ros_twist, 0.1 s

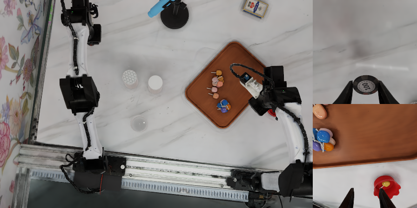R 300 -251 99, 6 1 -100, 74 -67 3, 37. L 468 392 55, 0 0 -100, 12 -99 0, 38. Camera 131 116 1333, 9 0 -100, 11 -99 1

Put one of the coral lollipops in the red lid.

right_twist: {linear: {x: 0.009, y: 0.140, z: -0.015}, angular: {x: 0.01, y: 0.05, z: -0.20}}
right_gripper: {position: 0.038}
left_twist: {linear: {x: 0.000, y: 0.000, z: 0.000}, angular: {x: 0.00, y: 0.00, z: 0.00}}
left_gripper: {position: 0.031}
